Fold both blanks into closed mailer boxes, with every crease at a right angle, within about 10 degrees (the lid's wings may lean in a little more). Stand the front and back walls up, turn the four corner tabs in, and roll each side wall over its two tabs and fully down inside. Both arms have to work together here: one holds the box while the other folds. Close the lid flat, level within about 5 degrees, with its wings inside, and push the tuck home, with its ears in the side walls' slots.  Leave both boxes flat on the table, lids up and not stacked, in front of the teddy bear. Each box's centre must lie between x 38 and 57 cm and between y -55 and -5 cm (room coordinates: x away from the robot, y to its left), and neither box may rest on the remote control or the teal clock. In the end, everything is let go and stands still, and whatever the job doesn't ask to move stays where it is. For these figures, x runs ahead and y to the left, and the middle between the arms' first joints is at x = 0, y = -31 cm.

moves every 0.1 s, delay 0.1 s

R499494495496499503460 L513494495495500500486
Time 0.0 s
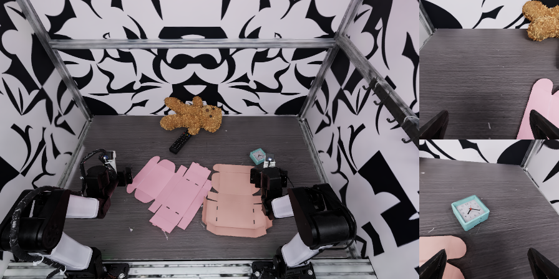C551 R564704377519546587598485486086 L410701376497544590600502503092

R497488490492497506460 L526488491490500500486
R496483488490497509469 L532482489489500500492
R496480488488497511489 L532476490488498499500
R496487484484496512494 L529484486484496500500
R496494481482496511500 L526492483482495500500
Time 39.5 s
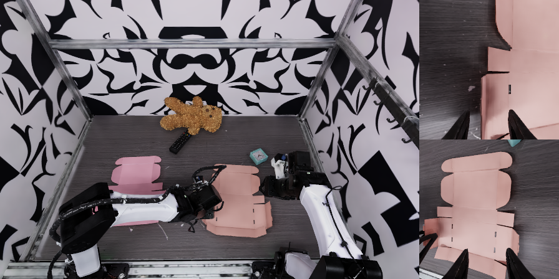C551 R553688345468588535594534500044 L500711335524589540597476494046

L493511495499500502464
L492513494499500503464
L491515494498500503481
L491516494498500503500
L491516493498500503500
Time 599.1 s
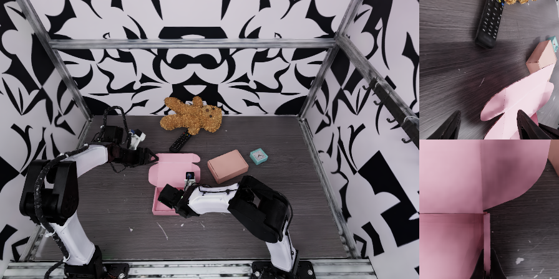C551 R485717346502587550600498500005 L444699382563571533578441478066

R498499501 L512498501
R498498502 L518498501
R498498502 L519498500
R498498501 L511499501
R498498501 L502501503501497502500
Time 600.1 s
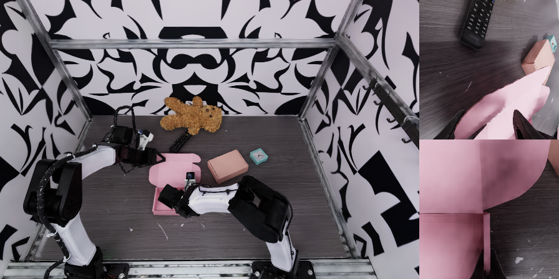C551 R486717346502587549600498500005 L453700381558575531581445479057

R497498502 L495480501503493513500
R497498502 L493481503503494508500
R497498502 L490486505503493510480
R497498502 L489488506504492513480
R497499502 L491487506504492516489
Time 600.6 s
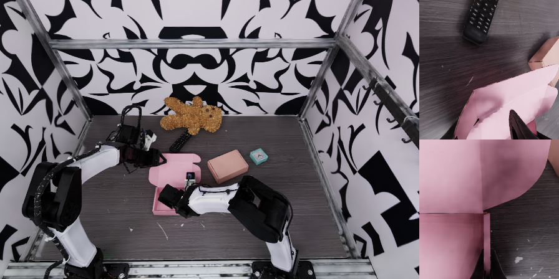C551 R486717345502587549600498500005 L453699380548581534588455483038

R497498502 L493486505504492517500
R497498502 L491486505504492517500
R497499502 L489487505504491518500
R497498502 L486488505504490519495
R497498502 L485488506504490521495
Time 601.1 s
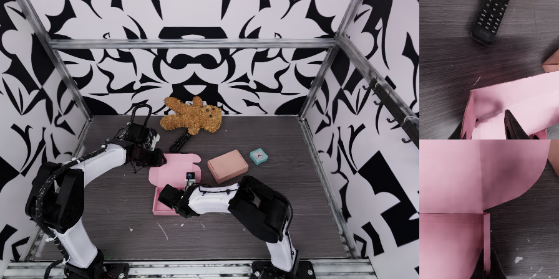C551 R486717345502587549600498500005 L453698380531588537595472487034

R497498502 L484489506504489521500
R497498502 L483490506504489522500
R497498502 L483493506503488523500
R497499502 L482496506502488523500
R497498502 L482497505501490518500
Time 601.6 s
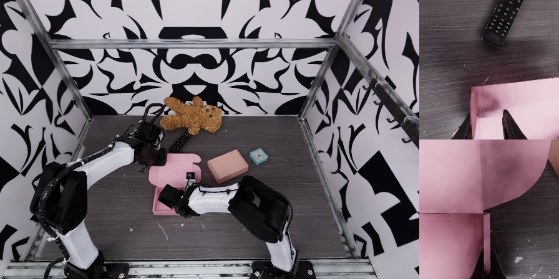C551 R486717345502587549600498499005 L454696381512591540599491492033

R497499502 L482497503501492513500
R497499502 L483495503502494509500
R497499502 L486494504502495507500
R498499502 L488493504502496506500
R498499502 L489494504502496506500
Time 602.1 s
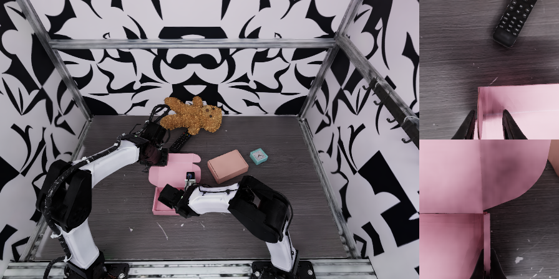C551 R486717346502587549600498499005 L452697380504592540600498495033

R498499502 L490493504502496506500
R498499502 L490493505502496505500
R498499501 L490493505502496505500
R499499501 L491493505502497505500
R499499501 L491494505502497505500
R499499501 L491494505503497505500
R498499501 L491494505503497505500
R499499502 L491494505502497505500
R499499501 L491494505502497505500
R498499501 L491494505502497505500
R499499501 L491494505502497505500
R499499501 L491494505502497505500
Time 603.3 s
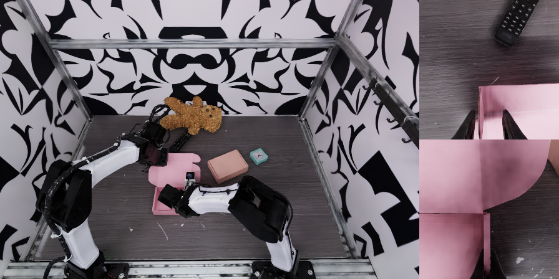C551 R485717346501587550600499500005 L451697380503592540600499496033

R499499501 L492495504502497504500
R499499501 L494497502502498503500
R499499501 L495499500
L497499500
L498499500
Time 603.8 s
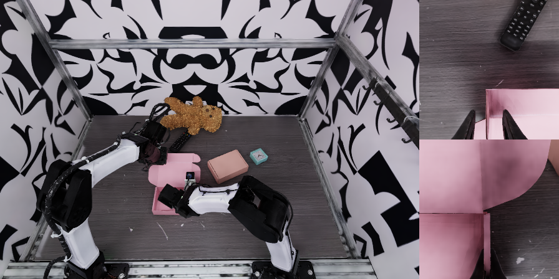C551 R485717346501587550600499500005 L450696382499591541600502498033

L498499500
L498499499
L498499499
hold
L498499499
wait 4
L499489494
L499479489
L499469485
L500460483
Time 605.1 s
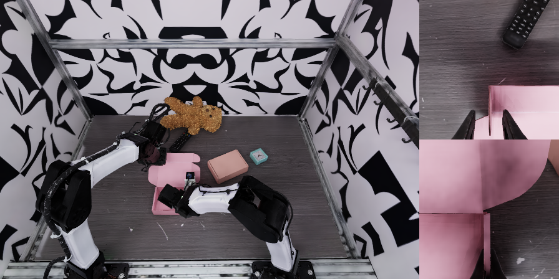C551 R485717346501587550600499500005 L449694379497592540600504498033

L501466489
L501476494
L495489491500503492534
L489495486499506485534
L485496481499510478518
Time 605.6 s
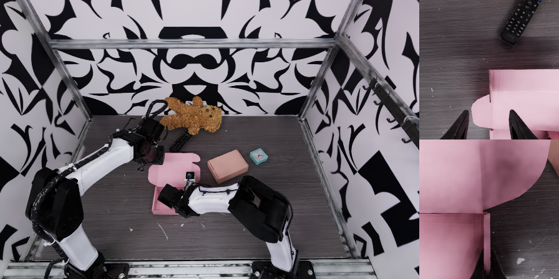C551 R485717346501587550600499500005 L447688375502592540600499498066

L485495483500512475500
L493495485501516473500
L499496485502518472500
L506495490503516478500
L513499494504516478500
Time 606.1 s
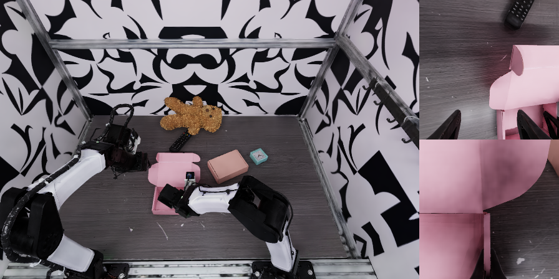C551 R485717346501587550600499500005 L436690367530589535595471493066

L518501498504515479500
L518505498504515479500
L515505500504512482500
L515505502504511484500
L515506501503511485500
